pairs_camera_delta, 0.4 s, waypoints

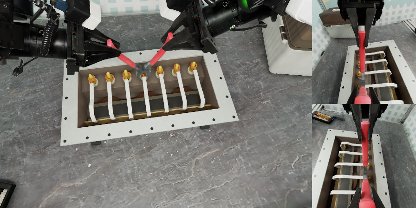R 25 -129 426, -83 27 49, -15 -95 26, 15. L -88 -114 420, 91 -1 41, 13 96 -26, 15. Camera 565, 1 -42 -91

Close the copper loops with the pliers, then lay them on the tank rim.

R: position x=+10 y=-12 z=-16 rotation rx=-0.3 ry=-5.2 rz=+1.1 grip=-15 | L: position x=-10 y=-11 z=-19 rotation rx=+0.8 ry=+3.5 rz=-1.4 grip=-15
